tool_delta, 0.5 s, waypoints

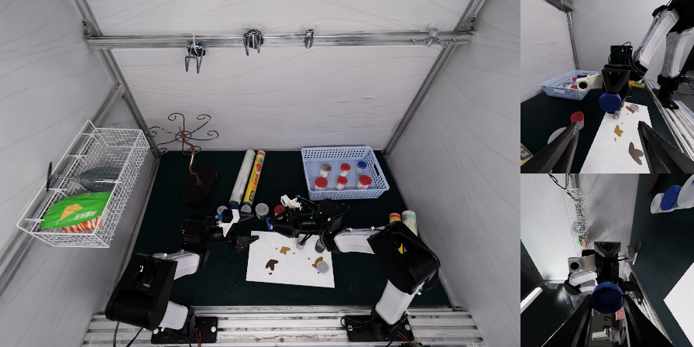R 35 727 359, -100 0 -5, 0 100 -1, 38. L -31 726 351, 97 0 23, 23 -1 -97, 80. Camera 905, -1 78 62, 100 1 0

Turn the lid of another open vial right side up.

R501499499500501499490 L501504544499500500501
